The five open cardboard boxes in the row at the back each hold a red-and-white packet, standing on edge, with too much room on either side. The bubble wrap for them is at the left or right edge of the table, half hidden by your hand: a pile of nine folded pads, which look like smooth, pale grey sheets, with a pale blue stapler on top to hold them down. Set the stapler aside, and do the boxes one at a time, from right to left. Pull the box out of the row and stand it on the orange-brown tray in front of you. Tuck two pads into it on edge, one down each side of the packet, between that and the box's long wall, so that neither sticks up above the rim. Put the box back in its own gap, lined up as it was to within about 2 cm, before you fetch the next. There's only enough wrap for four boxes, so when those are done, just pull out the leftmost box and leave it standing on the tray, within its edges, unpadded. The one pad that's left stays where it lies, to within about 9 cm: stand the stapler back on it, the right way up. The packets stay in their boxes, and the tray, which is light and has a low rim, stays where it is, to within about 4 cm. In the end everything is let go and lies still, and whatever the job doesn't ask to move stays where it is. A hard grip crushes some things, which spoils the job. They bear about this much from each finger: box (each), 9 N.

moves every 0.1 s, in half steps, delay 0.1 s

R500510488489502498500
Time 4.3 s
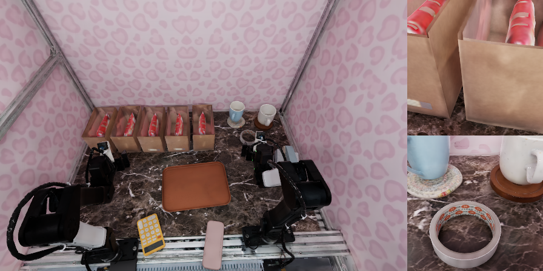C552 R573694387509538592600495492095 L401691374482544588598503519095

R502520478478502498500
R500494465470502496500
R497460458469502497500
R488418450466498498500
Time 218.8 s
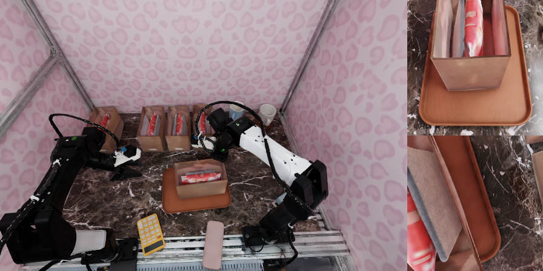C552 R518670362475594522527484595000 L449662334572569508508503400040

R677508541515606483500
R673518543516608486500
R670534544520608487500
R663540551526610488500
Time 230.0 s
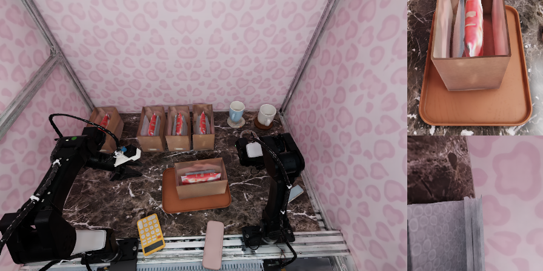C552 R597701370591538517540409488007 L449662334572569508508503400040

R509464482487502502500
R504442479482498506500
R500428477479494508500
R470418465465476523506
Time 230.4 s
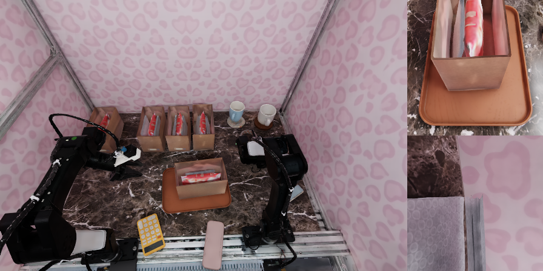C552 R597695369591539516541409491006 L449662334572569508508503400040

R442416457453460534500
R410418444443440547500
R389422436437428553500
R384426429433424555500
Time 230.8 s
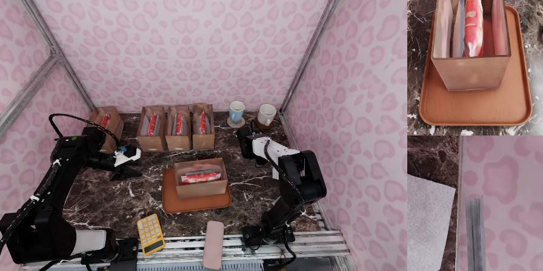C552 R586677367575559529557420516006 L449662334572569508508503400040

R382428425433422555500
R377430424436422554500
R375430421438420556500
R368438421442420556500
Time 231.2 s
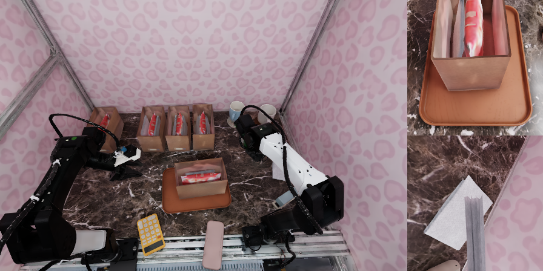C552 R570664364547580537563441550006 L449662334572569508508503400040

R361442421445420558500
R348458423448420557500
R337472425450420558500
R331488424451420557500
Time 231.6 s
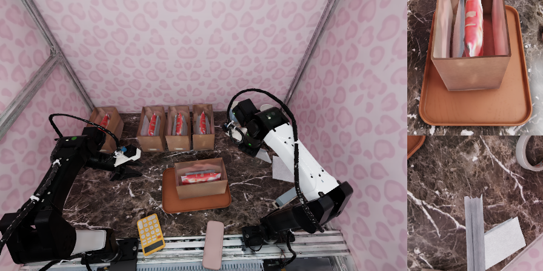C552 R545652358505596529547472584006 L449662334572569508508503400040

R329494423454420556500
R332496425455422554500
R336494427458426554500
R358494436462436547500
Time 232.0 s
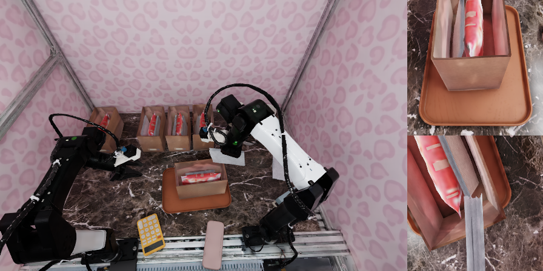C552 R521653352478597509521496598006 L449662334572569508508503400040

R379494444468444541500
R416494460475460529500
R444496473483472520500
R469496478487484513500
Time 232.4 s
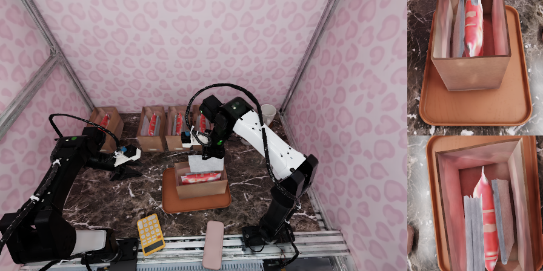C552 R503655348465593490497510599006 L449662334572569508508503400040

R483496478491488511500
R489494479492492509500
R492494483493492507500
R492496483493492507500
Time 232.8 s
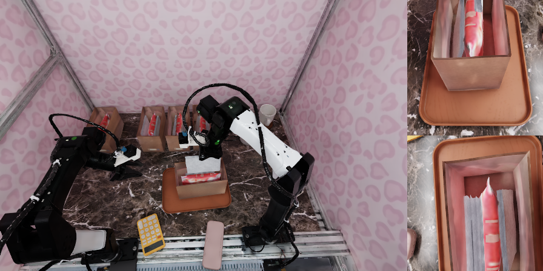C552 R501655347463592487493511599006 L449662334572569508508503400040

R492494483493492507500
R493496484493494507500
R496498488495496504500
R498500492
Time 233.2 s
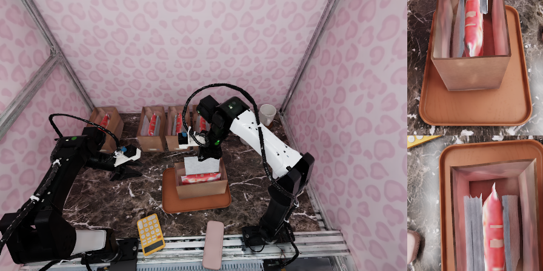C552 R499654346461591484490513599006 L449662334572569508508503400040

R500500496
hold
hold
hold
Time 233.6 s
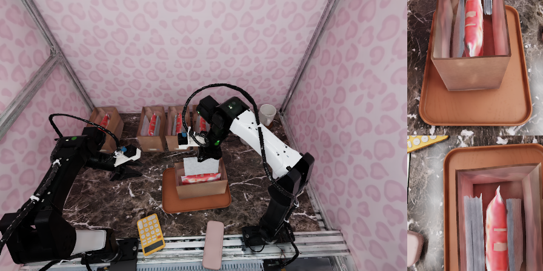C552 R499654345460590483490514599006 L449662334572569508508503400040

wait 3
R495510509503502502500
R486520515507502507500
R483544516509502508500
R481554516512502512500
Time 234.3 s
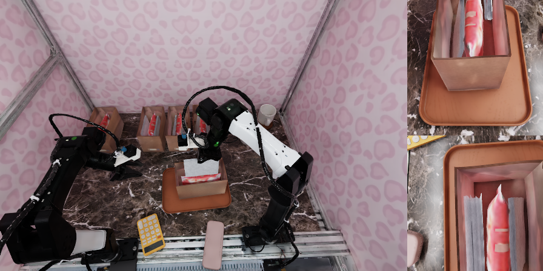C552 R499660345462591482490515598006 L449662334572569508508503400040

R483562513513502513500
R482564515513502513500
R483564516512502512500
R482562517510502511500
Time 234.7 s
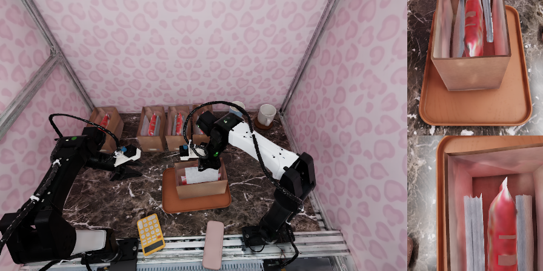C552 R499674344462591482489515598006 L449662334572569508508503400040

R483556516510502511500
R484550511510502511500
R486548508510504511500
R487546506508504510500
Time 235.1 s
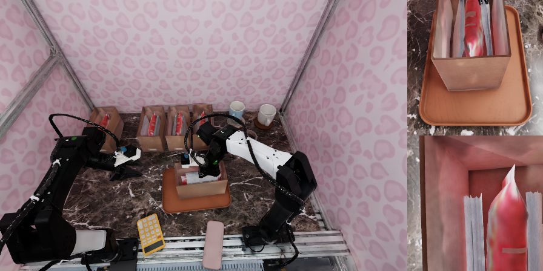C552 R500686343462591482489515598006 L449662334572569508508503400040

R492538502506504506500
R496530500502502504500
R496514502
R494502506
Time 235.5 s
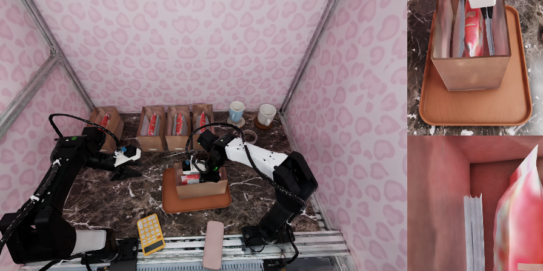C552 R501693341463591481489516598006 L449662334572569508508503400040

R493496507504502505500
R493494507504502505500
R494494506
R494494506
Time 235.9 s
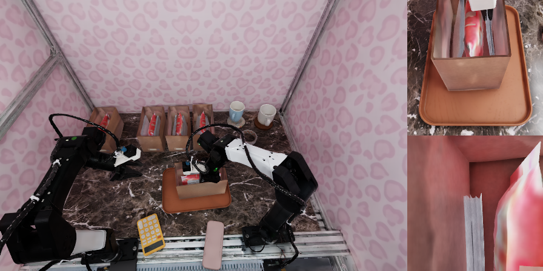C552 R500693341462591482489515598006 L449662334572569508508503400040

R495494504
R496496502
R499496502
hold
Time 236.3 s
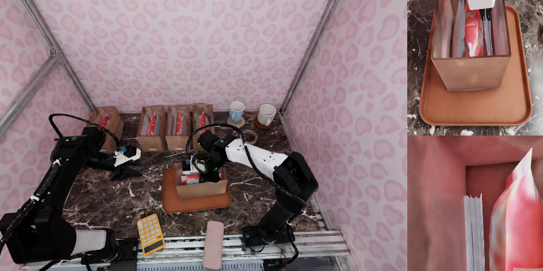C552 R500692342461590483489514598006 L449662334572569508508503400040

hold
hold
hold
R500500500500500500514
R500500500500500500508
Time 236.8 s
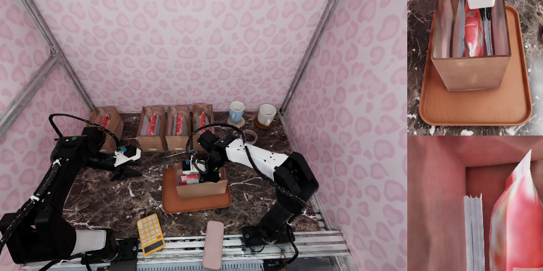C552 R500692342461590483489514598010 L449662334572569508508503400040

hold
hold
hold
hold
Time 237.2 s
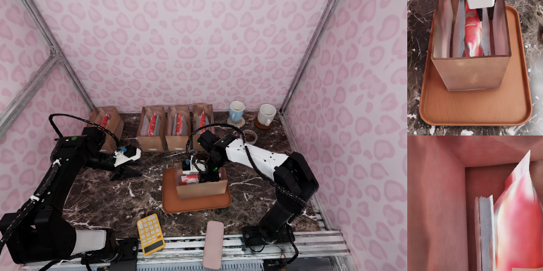C552 R500692342461590483489514599014 L449662334572569508508503400040

hold
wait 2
R504490493494500494500
R510478487490500489500
R509440489490504489500
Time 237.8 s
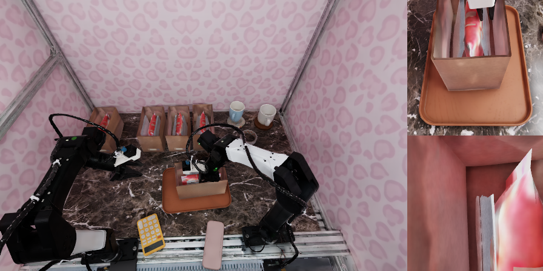C552 R500691341462591482490515598014 L449662334572569508508503400040

R509410494492508490500
R526402507494532491500
R549410516496554491500
R579440521496574488540 L505508515497492512500
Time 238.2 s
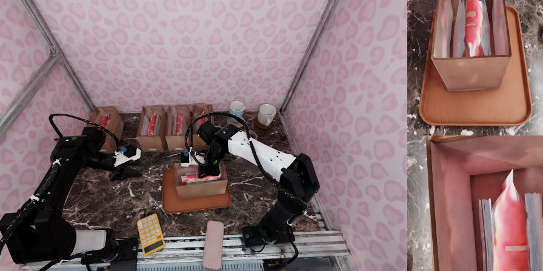C552 R501677342460590485500517599014 L449662334572569508508503400040

R594462530498586487540 L507514530493484526500
R604484529495592485537 L535512550491480546500
R610502521490592482517 L560504563491478560500
R609506518490592482509 L585494569494484562500
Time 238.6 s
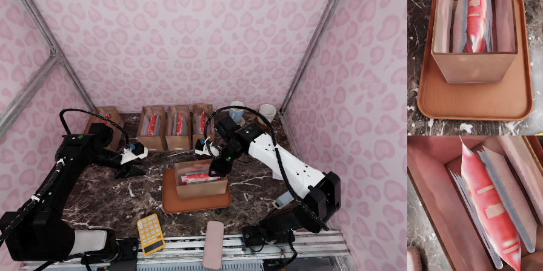C552 R519670344460591501541517589069 L456663337559580505508500400040

R610506516490592482500 L589494569495486561500
R610504512492592483500 L570496557498488546500
R611504507492592483500 L551498539498492529500
R612506501492592483500 L520500517499494516500
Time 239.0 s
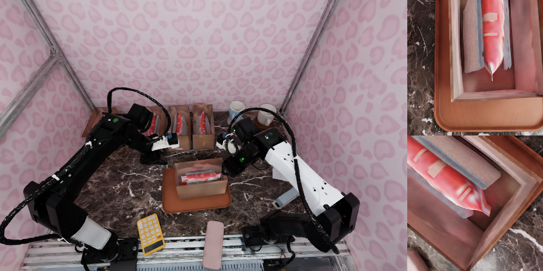C552 R536670344468594514577517561069 L473661346540591503506501400040

R613508497492592483500 L506496509500496507500
R616510491492592483500 L501496506
R614512486492590483500 L500498507
R616512480492590483500 L500500507
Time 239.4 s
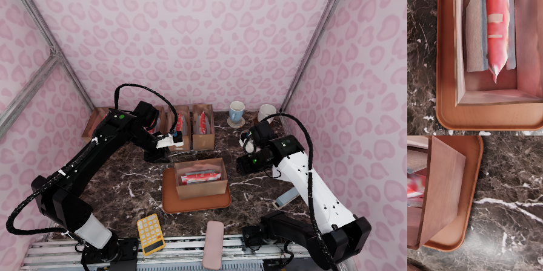C552 R551670340478595522595516526069 L473661347538592503507500400040

R615514477492588483500 L500502507
R616516473492586483500 L501500506
R616516468492586483500 L503500507
R615516465492584483500 L500500507
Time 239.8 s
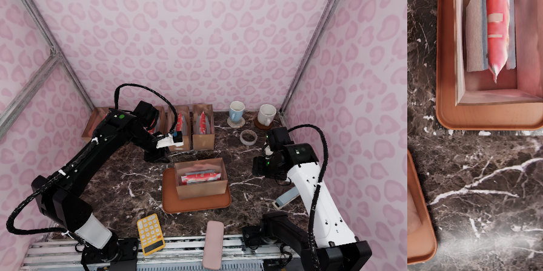C552 R569671333495597526596512476069 L473661347538593503508500400040

R615514465493584484500 L501500506
R615514465493584484500
R614514464492582483500
R606512465491576485500
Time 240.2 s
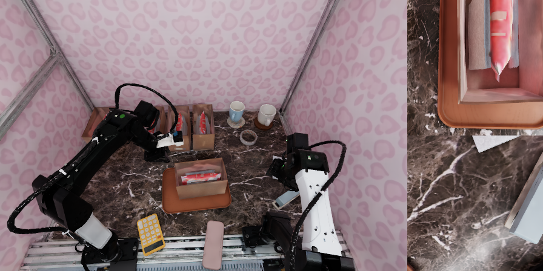C552 R585673325509597522576508436069 L472661347537593503508500400040

R601512466490570486500
R577510475490552489500
R558508482492536490500
R537506493494518491500
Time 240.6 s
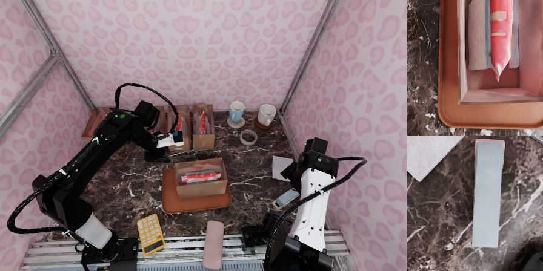C552 R594674319517597516553504415069 L473661347537593504508501400040

R528504496494510491500
R523502498494506491500
R521500496494506491500
R520500498494506491500
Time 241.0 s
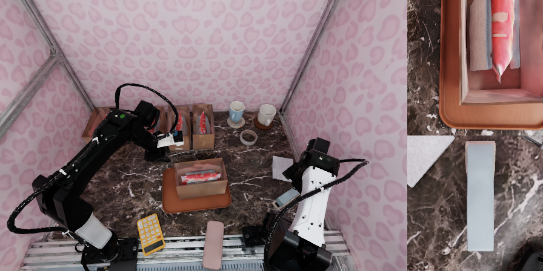C552 R595675319517597514551504414069 L473661348537593504508501400040

R520500498494504491500
R517500499495504492500
R512498500499502494500
R507498500
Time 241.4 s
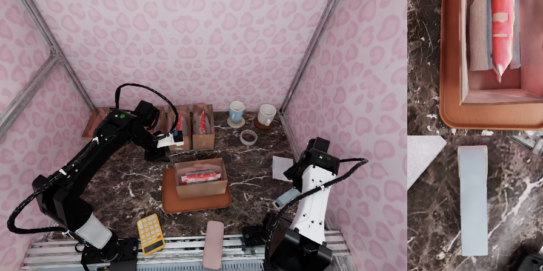C552 R597675319520597512550500413069 L473661348537593504508501400040

R504498500
hold
hold
hold
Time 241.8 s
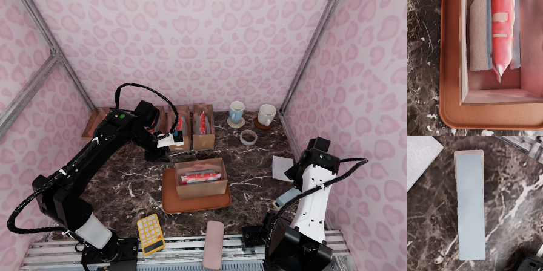C552 R598675318521597511549500413069 L473661348537593504508501400040

hold
R503508511503496502500 L513504510503498499492
R506518525506492506500 L526508523507496497492
R517552537503490514500 L552526537507494497495
R523584542497490520500 L571540549507494497500
R527612540493490524500 L586556551504494498500
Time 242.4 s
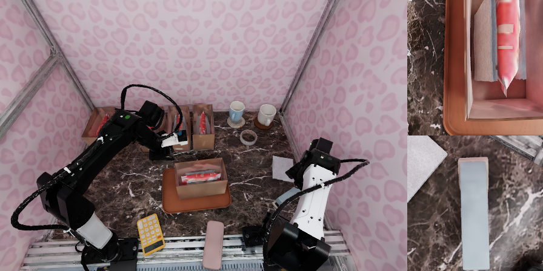C552 R600678320519597512549502413069 L478663350538592505508503400032

R528622538493492524500 L592560552504494498500
R522610530499494513500 L581556548507494497500
R513592525504496505500 L569552540507496497500
R505580519506496501500 L548548529507496497500
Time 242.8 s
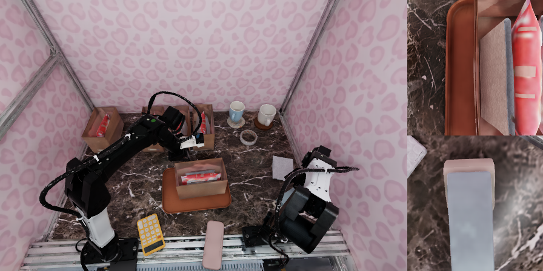C552 R604700323507600504549500413069 L493675356538592504507502400032

R500578512506496501500 L537550520506496499500
R492568505502496504500 L527552514
R488556497499496506500 L522562506
R489532498499498506460 L513562501498496503500
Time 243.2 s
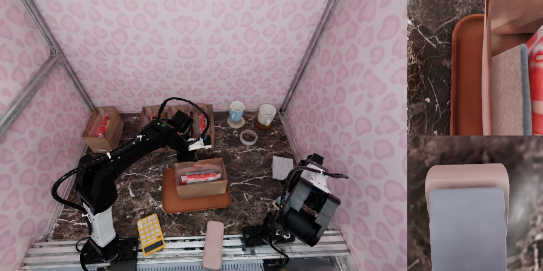C552 R603711322506600503549499413069 L499681358539592507508504400032

R488518497498498508460 L506558501
R488508497499498506475 L503548499496498502500
R487508494496498507494 L500542500496498502500
R482496487491498511494 L498534496495498504474
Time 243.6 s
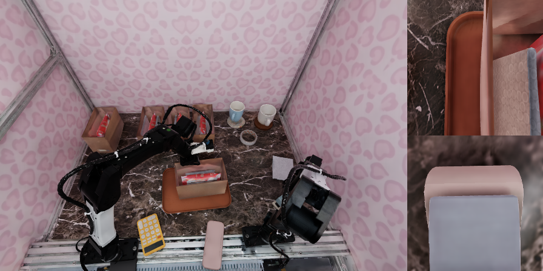C552 R604712323506600503549500413032 L501687358539592506508503400032

R478484479487498513494 L495530492495498504474
R478452479487498513504 L490524486485500505489
R481424486490498513500 L484522483475502506500
R494418501500498504500 L484518492474502505500
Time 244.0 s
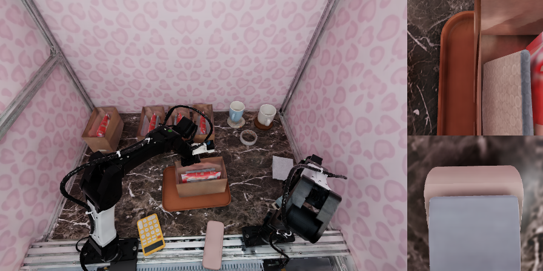C552 R602709321503600499549498413032 L502688358539592505508502400003

R501426510504498500500 L485514498472502504500
R499454506504498500500 L480502495480498506500
R495474504503496502500 L476490490486498508500
R494484501 L477458488493496507500
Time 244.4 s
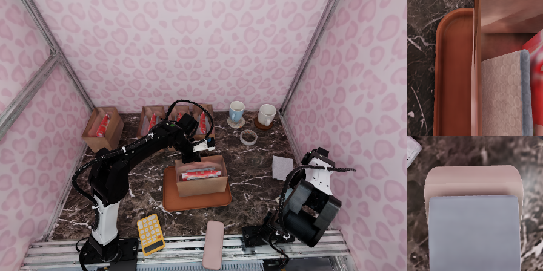C552 R604700323504600501549499413032 L502689359538593498508494400004

R496486502 L482426496500494504500
R495486504 L454408509507478500500
R495486504 L423404518513462494500
R495486504 L367426510509444494500
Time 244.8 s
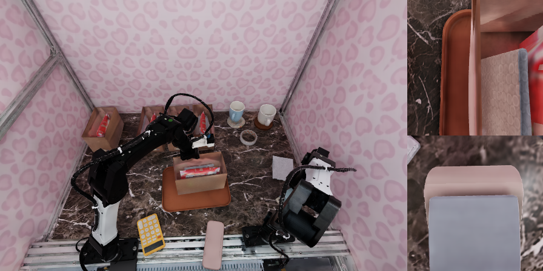C552 R604700323504600501549499413032 L497681360535594501514495401004

R495486504 L333438508509434494500
R497486505 L323454501509428494500
R499490506 L328466497508430495500
R500494504 L335476493506430494500
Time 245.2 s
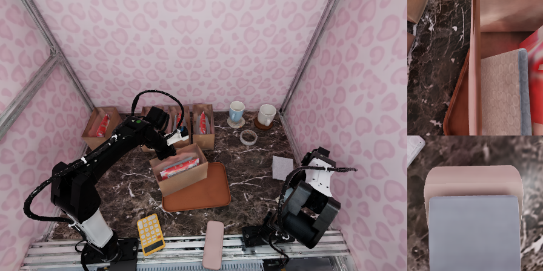C552 R603699323503600502550500414032 L468676360531594513548497412004

L338478492506432494500
L341480491508432495500
L343480488508432495500
L346480487509432496500
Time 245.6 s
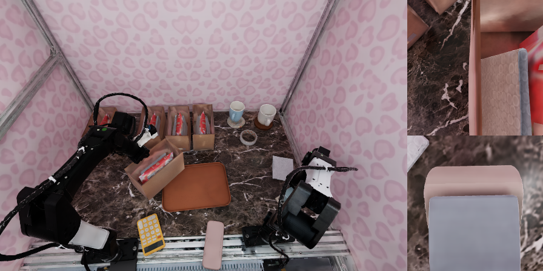C552 R603699323503600502550500414032 L441675359524594523576496436004

L348482484508432498500
L351484483508434498500
L352486481508434498500
L366488481507438500500
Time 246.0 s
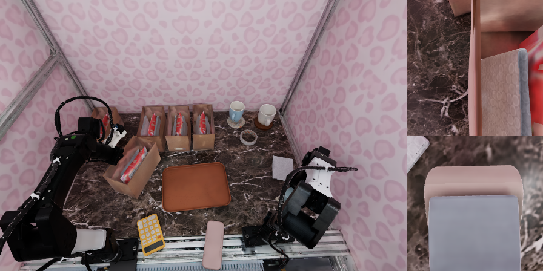C552 R603699323503600502550501414032 L414674357513594532595497468004

L382488481507444500500
L417486486507460500500
L441486489509470501500
L470486496509484501500
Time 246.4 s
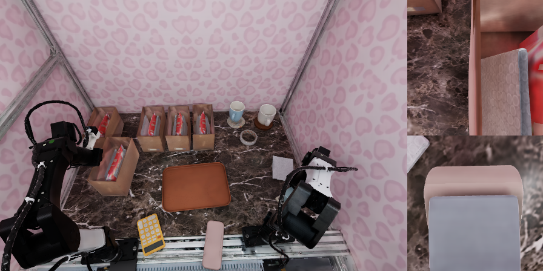C552 R603699323503600502550501414032 L398674355506594533600497491004

L486486501509490501500
L492486502509494501500
L494486501509496501500
L494486501509496501500
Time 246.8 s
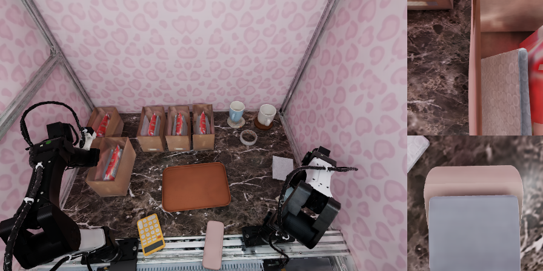C552 R603699323503600502550501414032 L396674354504594533600497495004

L494486501509496501500
L494486501509496501500
L496488502509498501500
L501494503
hold
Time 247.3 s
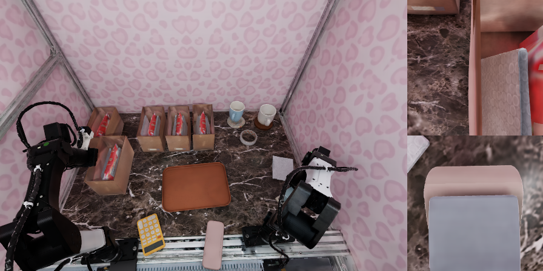C552 R603699323503600502550501414032 L395672354502593537600499497004

L502502504
hold
hold
hold
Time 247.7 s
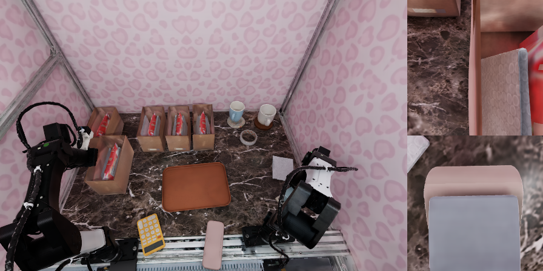C552 R603699323503600502550501414032 L395672354503593538600498497004

hold
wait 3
R503500511500492500500 L498502515
R506500525501482498500 L496500530500498500500
R509500555501462498500 L494500567
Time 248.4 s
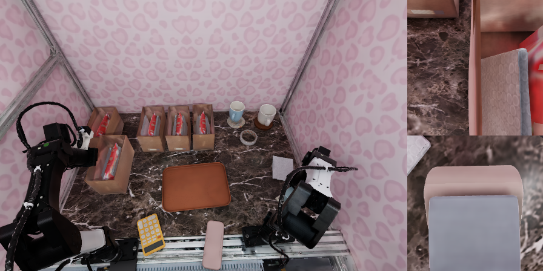C552 R604698324503600503551501414032 L395672355503593537600498497004

R507504580498444499500 L494492597
R509506604498426499500 L493484625504498505500
R510506617500418500500 L493482634506496506500
R512510625501418498500 L492486631501496506500
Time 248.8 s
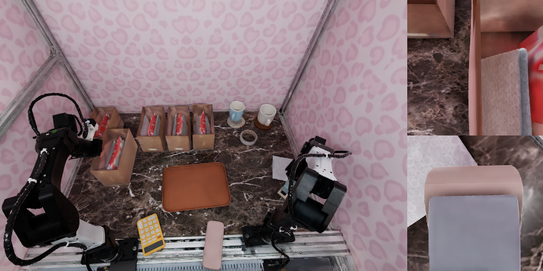C552 R607698340503600503575500434032 L396674371506593535600495496004

R512514632504418498500 L492490627500496504500
R509540607504436498500 L494494621497496505500
R506564581503454499500 L496498613492496505500
R497570536499474502500 L497500611492498505500
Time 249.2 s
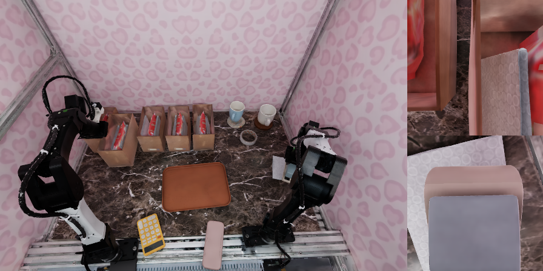C552 R612702361504600507593498462032 L395674394506593537600495496004

R492562509497488505500 L497502611495498504500
R489548495497494505500 L495514600500498504500
R484546488494496506500 L495526591501498506500
R483542485493496507534 L497542566501498506500
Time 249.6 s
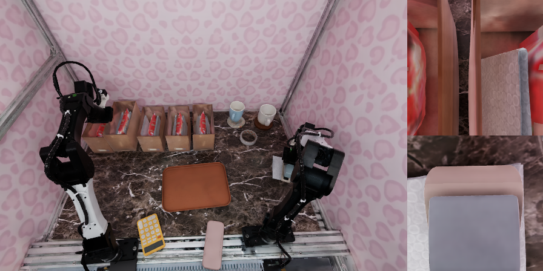C552 R612707363504600507594498466032 L394675413506592539600496495004

R483534482490496508534 L496550552503498507500
R481530481490496508521 L499554528501498506500
R480530478490496508500 L498552522503498507500
R475518468484496511500 L498550515500498507500
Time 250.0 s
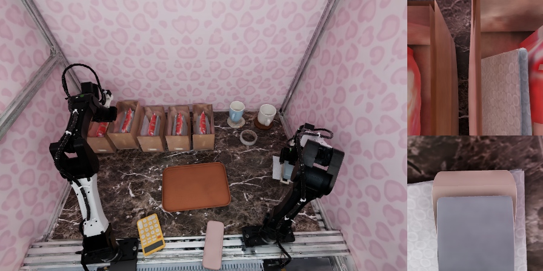C552 R612708363505600508594498466065 L394684418506592539600496495004

R469506455480496513500 L499540509499498506500
R465468450477498514500 L499528509501498506500
R467432454479498515500 L499528506
R471394475492496509500 L499522502499498506500
